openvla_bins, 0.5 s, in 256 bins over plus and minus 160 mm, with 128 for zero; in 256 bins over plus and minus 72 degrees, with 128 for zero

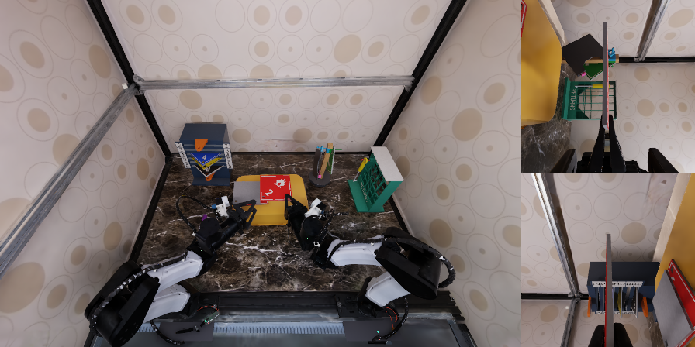R 102 93 807, -29 -73 61, 1 64 77, 5. L -29 123 777, 71 -55 45, -1 -64 -77, 55. Camera 879, -1 -64 -77

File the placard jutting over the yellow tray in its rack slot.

128 128 127 128 128 128 0 150 110 148 128 128 128 118
